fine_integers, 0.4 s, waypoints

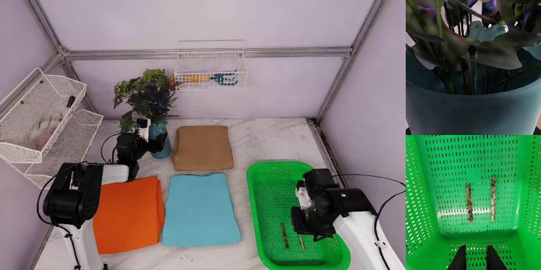R 169 -294 138, 12 -1 -99, -6 -100 0, 19. L 552 210 139, 91 -39 -16, -39 -92 3, 80. Camera -51 -23 807, 66 4 -75, 2 -100 -3
16903,-29366,13760,31306,-866,1871,1926,55210,21049,13880,21653,-4083,18249,8042

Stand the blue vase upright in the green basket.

16117,-33749,18347,30636,-2629,3149,1972,52906,22212,18138,20958,-4333,19001,3889
